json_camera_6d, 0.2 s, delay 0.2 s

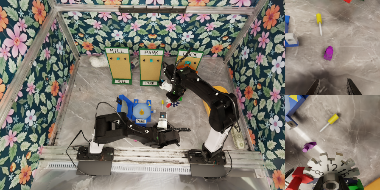R 180 26 972, 0 49 87, 68 -64 36, 21. L 130 170 986, 27 -35 90, 96 11 -25, 36. Camera 990, 0 -51 -86
{"right": {"position": [0.180, 0.026, 0.972], "rotation": [-0.731, -0.597, 0.331, 0.683, -0.637, 0.359], "gripper": 0.021}, "left": {"position": [0.130, 0.170, 0.986], "rotation": [0.010, -0.929, -0.369, 0.963, 0.108, -0.245], "gripper": 0.036}}

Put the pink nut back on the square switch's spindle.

{"right": {"position": [0.124, 0.041, 0.973], "rotation": [-0.392, -0.786, 0.478, 0.920, -0.341, 0.195], "gripper": 0.010}, "left": {"position": [0.074, 0.189, 0.966], "rotation": [-0.169, -0.982, -0.083, 0.980, -0.159, -0.118], "gripper": 0.036}}
